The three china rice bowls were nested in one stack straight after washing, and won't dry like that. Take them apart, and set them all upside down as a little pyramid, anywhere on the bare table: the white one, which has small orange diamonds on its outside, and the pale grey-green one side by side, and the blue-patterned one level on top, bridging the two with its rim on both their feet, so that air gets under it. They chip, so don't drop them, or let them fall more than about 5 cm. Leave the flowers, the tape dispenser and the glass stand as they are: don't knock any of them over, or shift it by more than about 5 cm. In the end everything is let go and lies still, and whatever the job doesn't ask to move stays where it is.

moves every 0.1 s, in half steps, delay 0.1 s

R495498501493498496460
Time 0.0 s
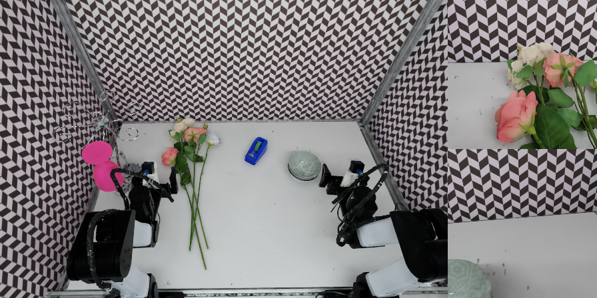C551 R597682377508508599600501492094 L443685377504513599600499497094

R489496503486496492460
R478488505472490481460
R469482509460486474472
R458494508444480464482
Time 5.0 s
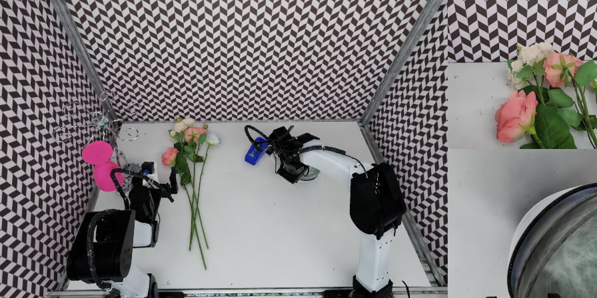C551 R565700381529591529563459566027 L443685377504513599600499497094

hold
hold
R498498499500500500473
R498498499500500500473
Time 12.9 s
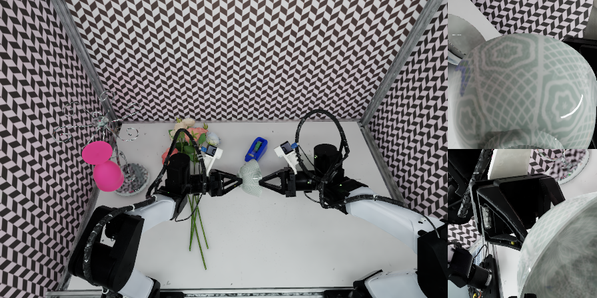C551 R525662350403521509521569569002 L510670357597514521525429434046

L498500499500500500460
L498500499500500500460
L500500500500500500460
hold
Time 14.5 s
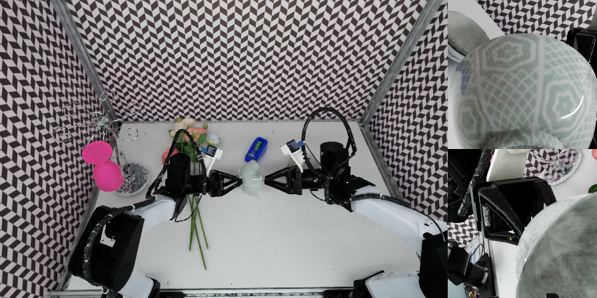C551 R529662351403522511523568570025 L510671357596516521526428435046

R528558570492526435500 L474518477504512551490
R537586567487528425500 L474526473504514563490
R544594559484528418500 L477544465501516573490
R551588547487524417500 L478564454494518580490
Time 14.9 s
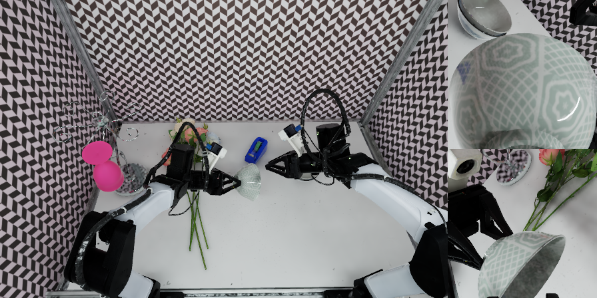C551 R533661364415546524549554569025 L508674357590539518540438433046

R554582535488518416500 L480572448490518583490
R563578526488514416500 L476578451487518583490
R568578522487512413500 L469580454486516585490
R575574515487510413500 L466572459489514584490
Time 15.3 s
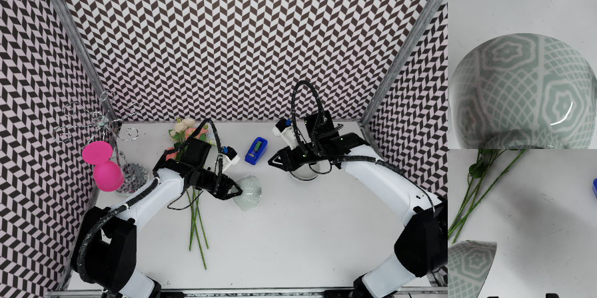C551 R538667372439573531570532563025 L508681353571570511555455429046

R578572510487506413500 L465564461492514584490
R582568503487502413500 L463558464492514584490
R583562501488500411500 L461556465492512584490
R585558498488498411500 L459550468492510579490
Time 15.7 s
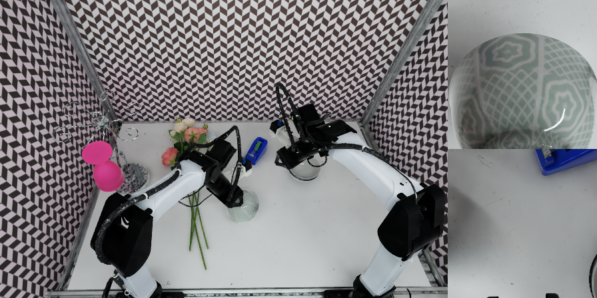C551 R546674377470590531579505562025 L508690349540592504562476425046

R585554498487496413500 L454544468492508575490
R582546496486496419500 L455530473494504560490
R578540495487494425500 L457518479494502548490
R563530491488496439500 L461506484495498532490
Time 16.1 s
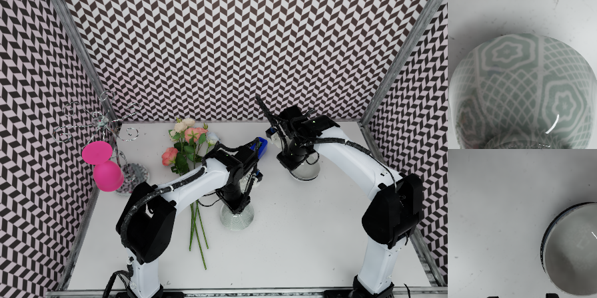C551 R554680378502596529574479564025 L507697347511599502561495421046

R553524490489496452500 L465500484494498522490
R538516490492498467500 L471498482495498516490
R527512490491500476500 L475498483495498513490
R520512491492500481500 L480498483493498512490
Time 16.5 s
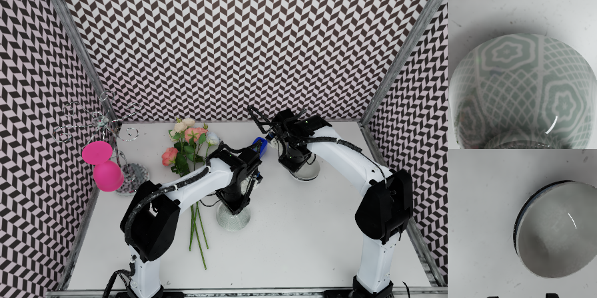C551 R559682379518594528568467566025 L505697347505600502561499421046

R515514490491500483500 L480498483493498512490
R513516489490500485500 L483498485494498510490
R513516489492500486500 L488500488496498507490
R511514490493500489500 L492502493
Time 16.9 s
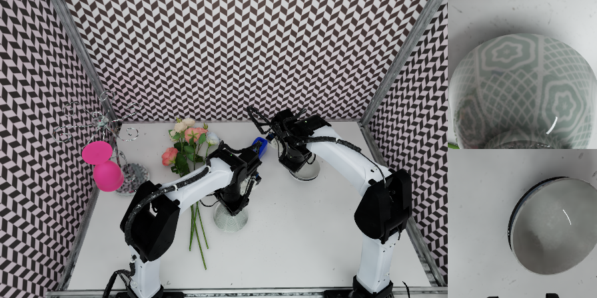C551 R560682379520594528567466566025 L504697346502600501562500421046

R509508493495502492500 L496502495
R505504496
hold
hold
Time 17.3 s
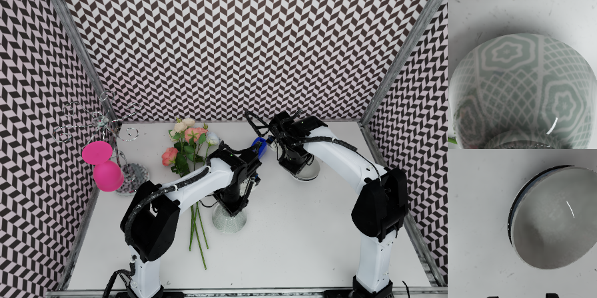C551 R561684378525593525565465567025 L503697345500600500562500422046

hold
hold
hold
hold
hold
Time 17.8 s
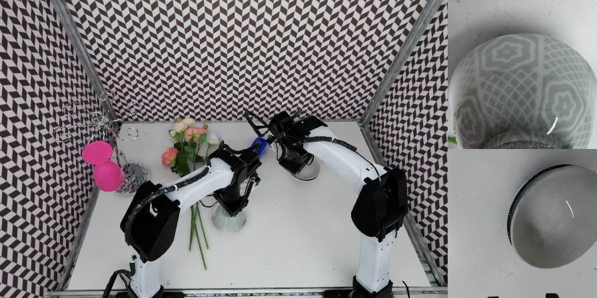C551 R561683378526593525565464567025 L503697345500600500562500422046

R502518504 L500516500
R505538508 L500532500
R511572513 L500540500
R517598518 L500540500
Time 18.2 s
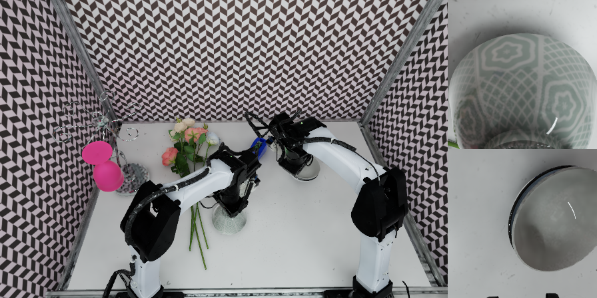C551 R561686378526593525565464567025 L502699344500600499562500422046

R515594521 L504534505
R514582527 L503530507
R511558528504498505500 L503528507
R509546524504498505500 L502526504
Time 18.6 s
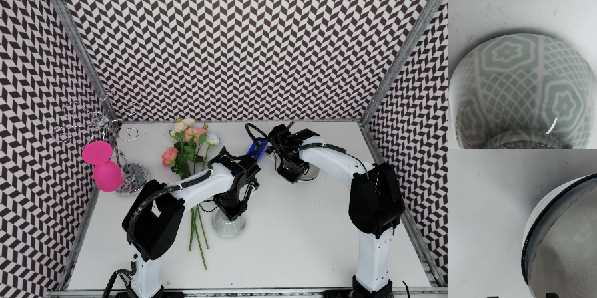C551 R563699379527593523565465567025 L502704344499600499562500422046

R508532514 L502520504
R507524509 L502516504
R506518501 L499516502
R507516500 L499514502
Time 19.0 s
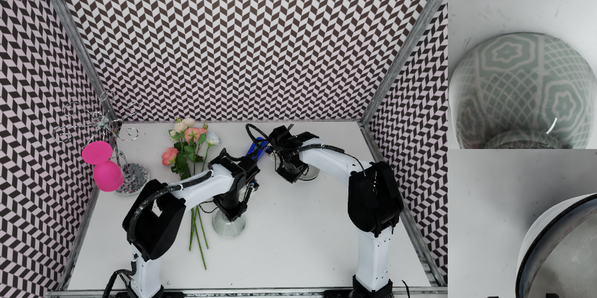C551 R563702381526593526565463566025 L502705344500600499562500422046

R509516496 L499516502
R509516496 L499516502
R508514495 L499514502
R504508498 L499514502
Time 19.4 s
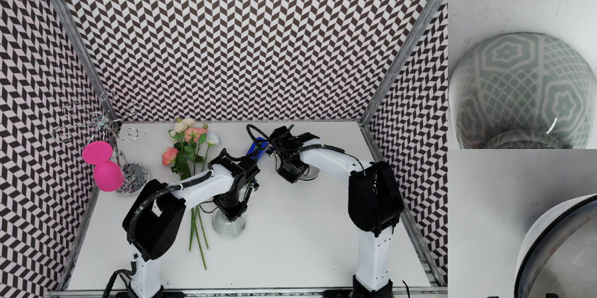C551 R564703381526593525565464567025 L502705344500600500562500422046

R498504499 L500514500
L500514500
L499514502
L499514502
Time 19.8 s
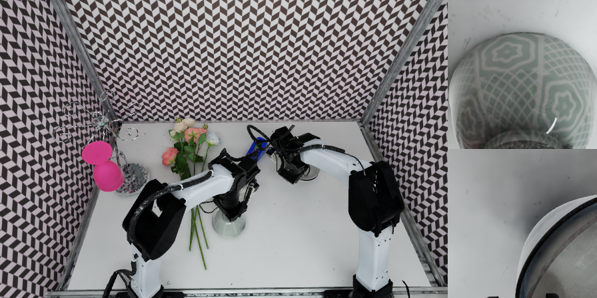C551 R564704381525594525565465567025 L502705344499600500562500422046

L499514502
R501500498500500500475 L499514502
R500500500500500500475 L499514502
R500500500500500500491 L500514500
L500514500
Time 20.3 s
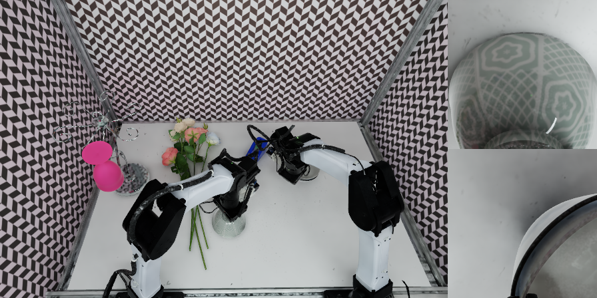C551 R565704382526593525565464567002 L502705344499600500562500422046

R498502496 L499514502
L499514502
L499514502
L499514502
L499514502
L500514500
L500514500
L499514502
L499514502
L499514502
R499484497 L500508500498502499521
R499466497 L499500502498502499521
R498436499 L500500500500500500519
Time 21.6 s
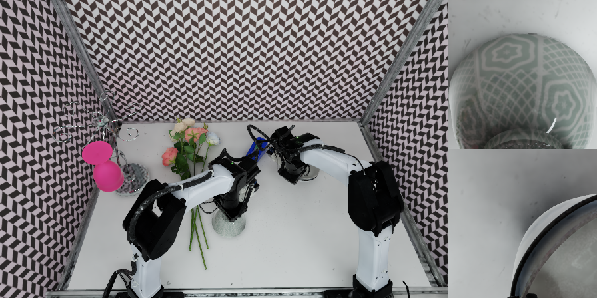C551 R565704382526593525565464567002 L502705344500600500562500422055

R497406501 L498496499
R487374499502500513499 L498474499
R480348502508504521499 L497452501
R464368494511506539499 L502428508499492483500
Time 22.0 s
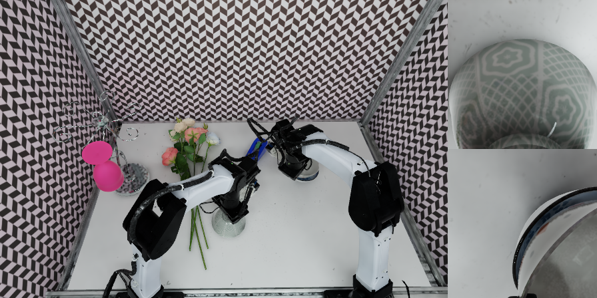C551 R561695381520596521566471569002 L503705344500600500562500422065

R455396485512510554499 L506410517502486466500
R448418478510510564499 L507414520501478447500
R440428480511510572499 L510416527504474435500
R430430488515510576499 L515428525504474428500
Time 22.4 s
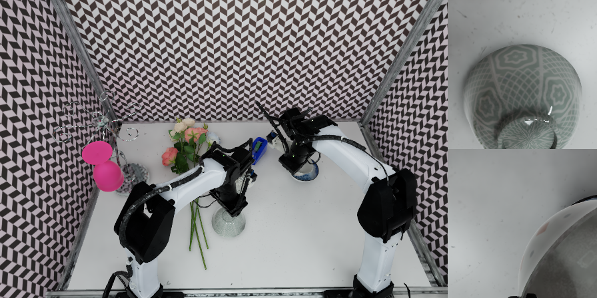C551 R554685376495598519573490567002 L503696347514599502567492426065

R421428495517508580499 L524438526504478423500
R418420497518506583499 L526438530506480420500
R417412499518504586499 L526428534510482417500
R419406496520500587499 L522418534514484415500
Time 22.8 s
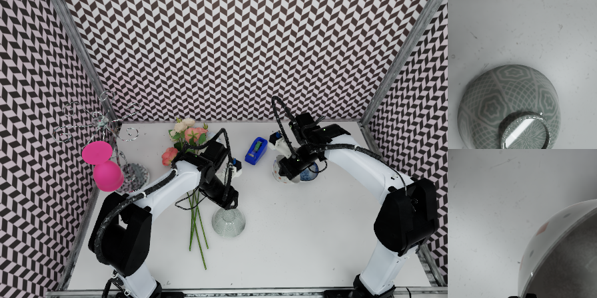C551 R545683370462591516575519564002 L501692350543590505572469437065

R420402489519498589499 L520410533518488413500
R422398481519492589499 L514406527520492412500
R423392477518490590499 L507402523523494411500
R430388469518486590499 L501396514526498410500
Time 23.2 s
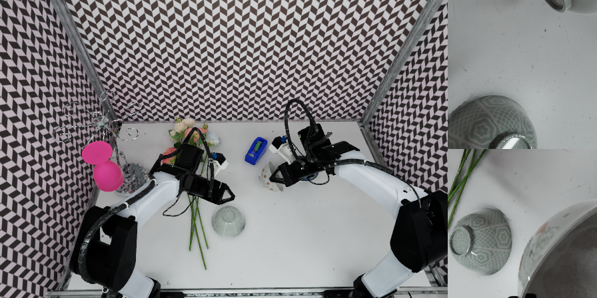C551 R536680362432572514563548561002 L500688353571569514564446445065

R435382461520482591499 L493388508530502411500
R443380459521480585499 L489386498533506417500
R450378458524478580499 L487384490536510424500
R461380472526482565499 L491394488534512439500
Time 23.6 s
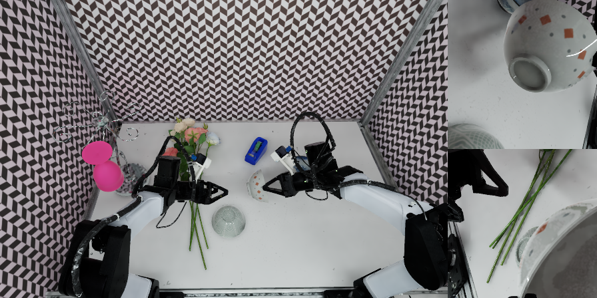C551 R529677353410543508539571559002 L496682354590537523544428447065

R470388480529484552499 L495402490532512454500
R476396493531488537499 L499414495530512469500
R483408501530492527499 L499432495527510481500
R488422504528496519499 L499450495521508489500
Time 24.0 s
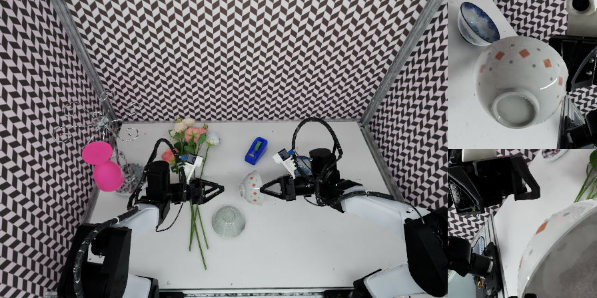C551 R526671349403524504522577560002 L495674353596516524527425440065

R491432504527498514499 L499464495516506493500
R492440505525498513499 L496470495512504496500
R492442502524498510499 L496474495512504496500
R492448505523498509499 L496478495511502497500
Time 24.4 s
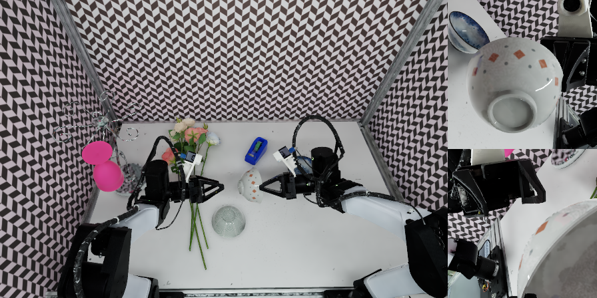C551 R526668349402521503518576563002 L496671353597512523524426437065

R494460506517500506499 L498482496510502499500
R497474510511500504499 L499490497
R497484510508502502499
R499492506
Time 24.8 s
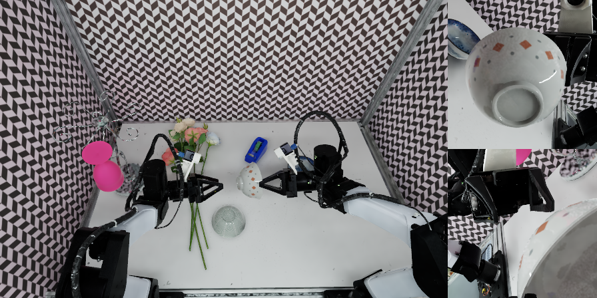C551 R525663349402517504515571569002 L495668352597510522522428434065

R500498504
hold
hold
hold
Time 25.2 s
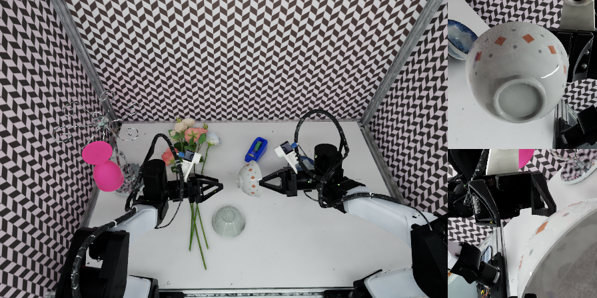C551 R525662349401516504514570570002 L495668352597510522522429433065

hold
hold
hold
hold
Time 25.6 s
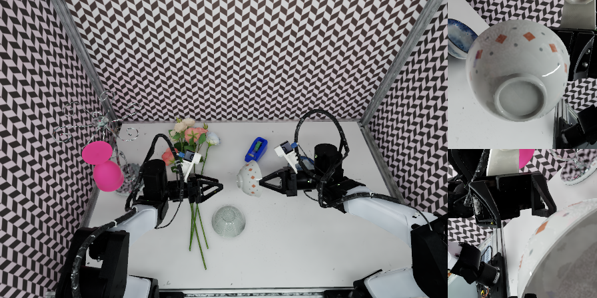C551 R525662349401516504515570570002 L495669352597510522523429433065

hold
hold
hold
hold
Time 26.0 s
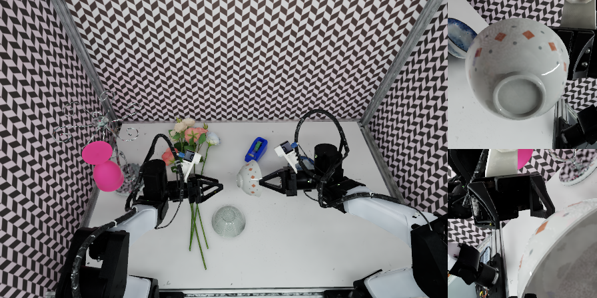C551 R525662350402517505515570570002 L495669352597510522523429434065

L522500511500500504500
L545502518498500508500
L562504525498498511500
L572514524496498511500
L558522523494496510500
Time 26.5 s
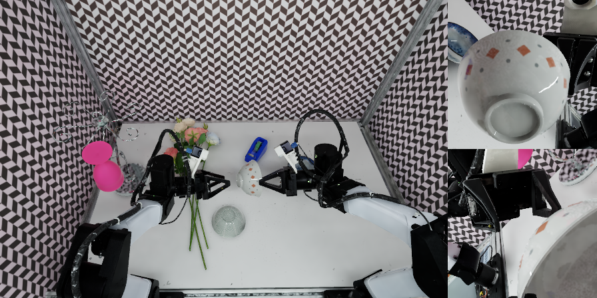C551 R525662350402517505515570570002 L502667354597513521524430433065

L546522521493494508500
L526516515495494504500
L514512511
L508506507
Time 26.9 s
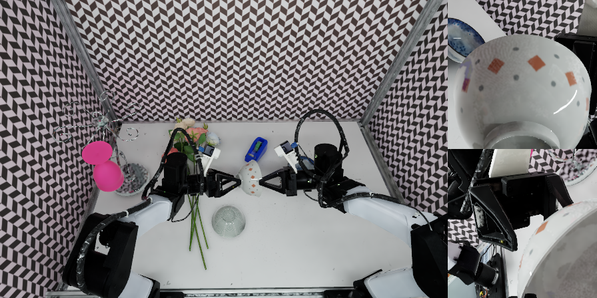C551 R525662350402517505515570570002 L508669356596517522528430434065

L509504505
L508502502
L508502502
L506502501
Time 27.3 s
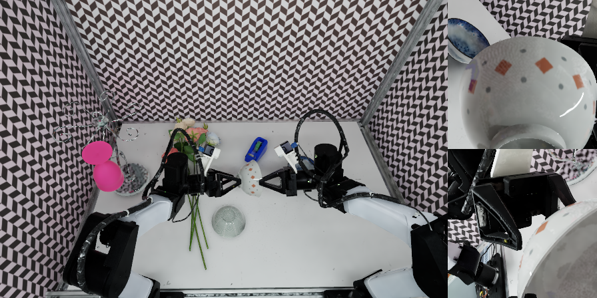C551 R525662350402517505515570569002 L508670357596518523529429435065

L505500503
L503496502
L502496501
hold
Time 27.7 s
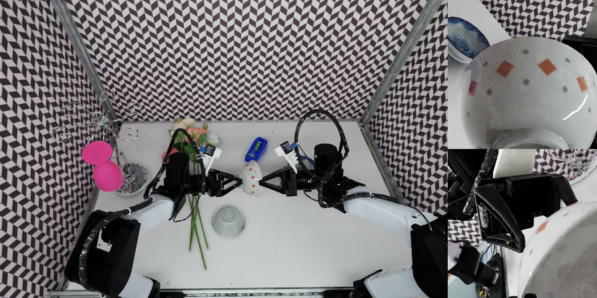C551 R525662350402517505515570569002 L509670357596518523528429436065

hold
hold
L499500497500502500460
L501500498500502500460
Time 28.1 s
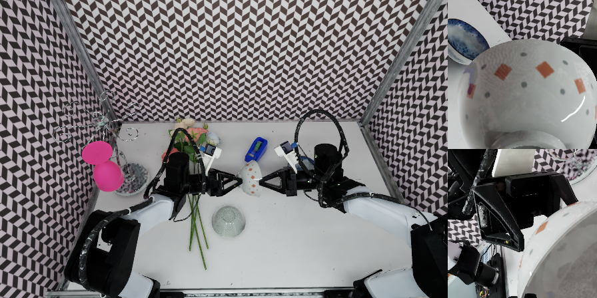C551 R525662350402517505516570569002 L509670357596517523528429435056

L500502500500500500460
L499502502499500502460
L499502502499500502460
L499502502499500502460
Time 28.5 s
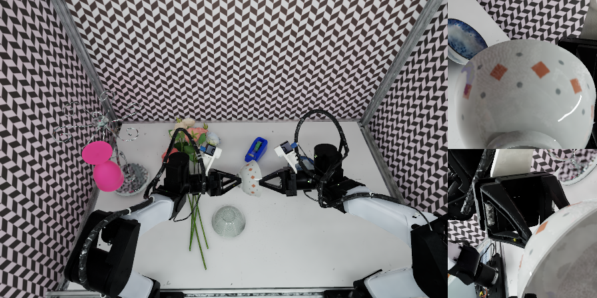C551 R525662350402517505516570569002 L509670357596517522528429435045

L500502500
hold
hold
hold
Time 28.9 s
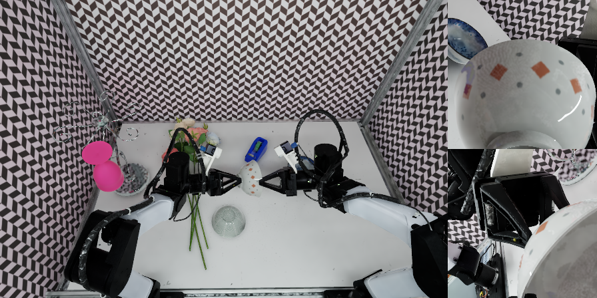C551 R525662350402517505516571569002 L509670357596517522528429435045

R501498498500498500525
R501498498500498500525
R500500500500498500518
R502506501 L500494500
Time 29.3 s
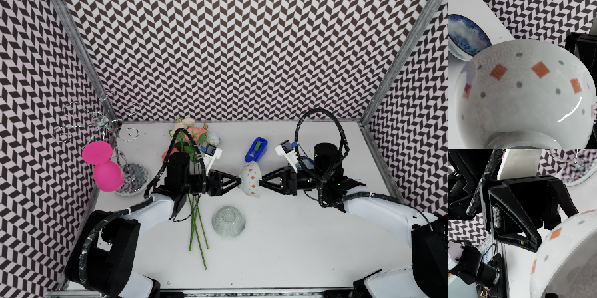C551 R525661350401516504515570570025 L509671357596519523529428437045

R522506502 L501492498
R545504503498502496500 L501492498
R547514531496512479500 L496494491503502507490
R540526557498522461500 L494496483502504515490
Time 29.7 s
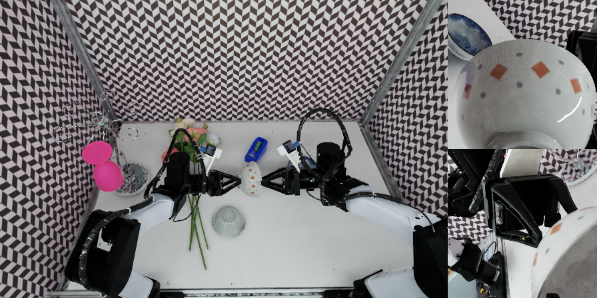C551 R528661350402517505515569571026 L509671357596519522529429437045

R528546570496528444500 L492498467503508534490
R527580575490532431500 L493494454502512550490
R537610567482534421500 L500502442501516564490
R546618560480534416500 L504522430494516571490
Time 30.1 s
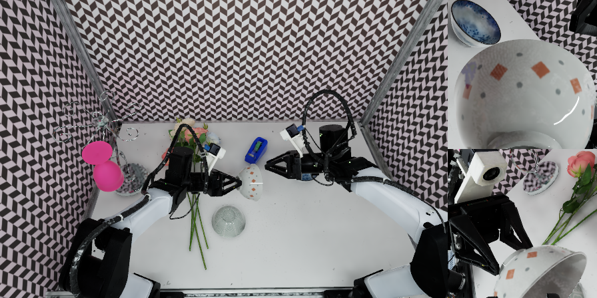C551 R531657362408534518536558573026 L509669355592533520538436433045

R552610545483528413500 L501548424488514579490
R557602537485524412500 L495560422485512584490
R567598528486520410500 L491560429486512585490
R575598519485518409500 L488562434488510586490
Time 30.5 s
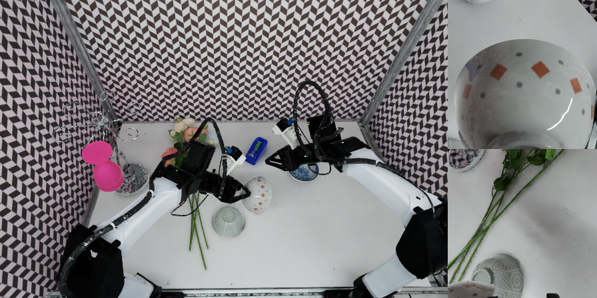C551 R535665372428564529563541566026 L514670346577563512550452429045

R582596512485512409500 L483566436488508586490
R585592507486510407500 L478562436488506586490
R591588501486506407500 L475558441490506587490
R593582497486504407500 L476554443492506586490
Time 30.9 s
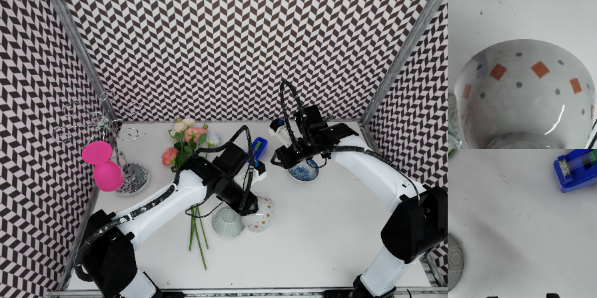C551 R542673377459585532577514563026 L518677337549587505558471424045

R595576494486500407500 L471550448493502582490
R597570493486498407500 L464544451494500576490
R591562492484498414500 L457532463493496561490
R587554491486496419500 L455522470495494551490
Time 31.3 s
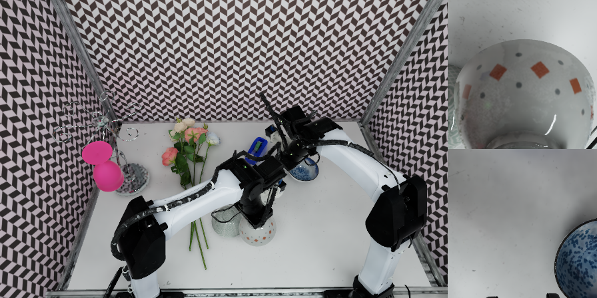C551 R550680379492595530576486564026 L522683330518598501559491420045

R573544488486498433500 L456510480496494535490
R562536486488498446500 L457504486496494526490
R548528487489500463500 L462502486497494521490
R538522488490500473500 L468502488497494517490
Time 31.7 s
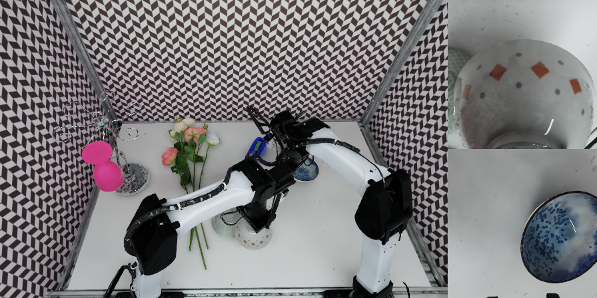C551 R557684379515595529569469566026 L521685328507600501560497420045

R529522487490502478500 L469502489495494516490
R524524487489502479500 L472502488496496514490
R524524487490502482500 L477502488495496513490
R522524487489502484500 L482502491497498510490
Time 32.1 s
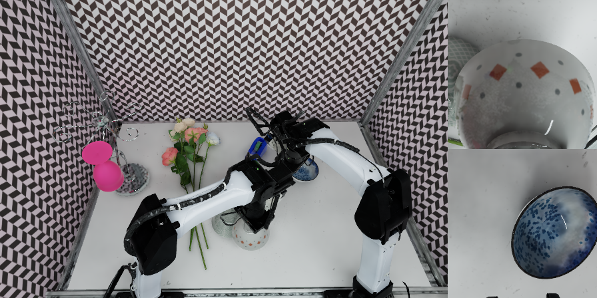C551 R558684380518594530567466566026 L519685328504600501561498421045

R518522485489502487500 L490502494499498506490
R513516489492502490500 L493502496
R509508493496502495500 L497502498
R503502495
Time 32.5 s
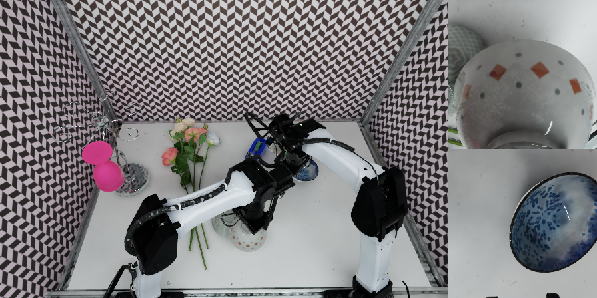C551 R561686378524594525565465567026 L517685327500600500562500422045

hold
hold
hold
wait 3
R502520504 L509514489
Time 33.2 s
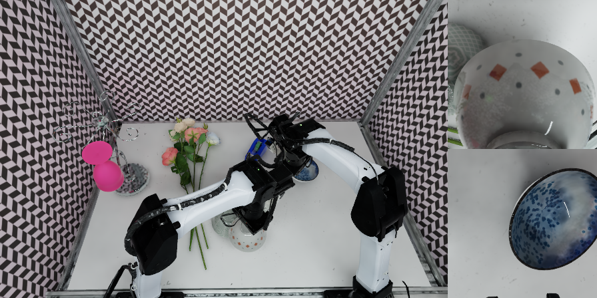C551 R561686378525594525565465567026 L517685327500600500562500422045

R506538506 L517524480
R510570511 L532550466
R513590522504500500500 L545570457
R511588528506498501500 L537580473
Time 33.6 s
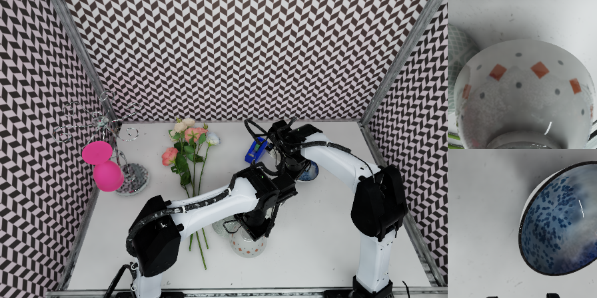C551 R562694376527594522565465568026 L518690322498600499561501421045

R509576536508498502500 L527582493
R510554538510500503500 L518562509501496494490
R509538536510500503500 L517542515502496492490
R507522527507498504500 L517526515502496492490
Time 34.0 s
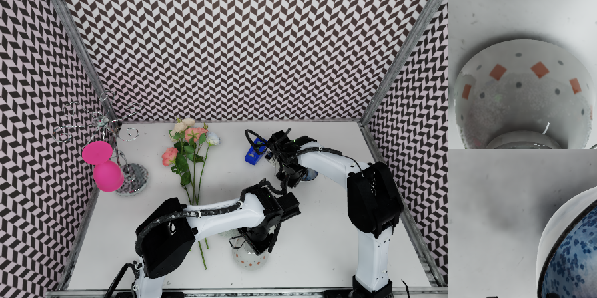C551 R563705378527594523565465568026 L520701318497600499560501420045

R507512520 L514520511501496494490
R505508515 L509516508
R505508510 L506512506
R507508509 L504510505
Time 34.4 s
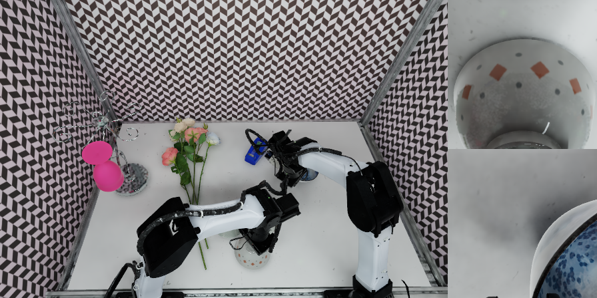C551 R563707380526593525565464567026 L522703319499600500561500420045

R505508508 L504510505
R506508506 L504510505
R503506502 L504510505
R500504500 L502508504
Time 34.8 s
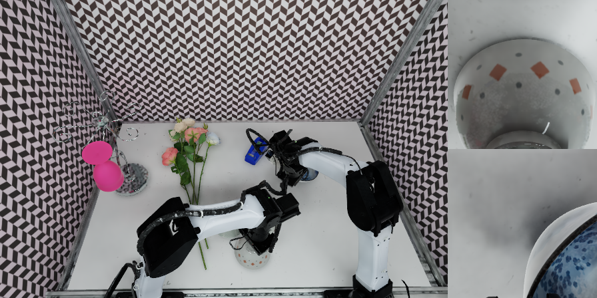C551 R564707381526593525564464567026 L522703319499600500561500421045

L501508503
L501508503
L501508503
L501508503
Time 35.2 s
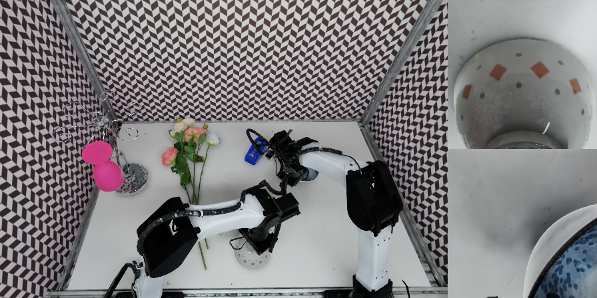C551 R564707381525593525564464568026 L522703319499600500561500421045

L501508503
R500500500500502500474 L501504503500500500522
R500500500500502500474 L501500503500500500522
R500500500500500500491 L499500502500500500519
